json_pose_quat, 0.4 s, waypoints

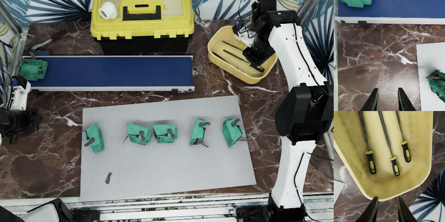R 501 -308 124, 21 -19 -96, 59 -76 28, 29. L 288 393 143, 42 -1 -91, 0 -100 1, 31. Camera -4 6 871, 39 -1 -92, -2 -100 0
{"right": {"position": [0.501, -0.308, 0.124], "rotation": [0.127, 0.934, 0.326, 0.070], "gripper": 0.029}, "left": {"position": [0.288, 0.393, 0.143], "rotation": [0.007, 0.976, 0.000, 0.216], "gripper": 0.031}}

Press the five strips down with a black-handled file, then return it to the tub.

{"right": {"position": [0.529, -0.319, 0.109], "rotation": [0.133, 0.889, 0.433, 0.064]}}
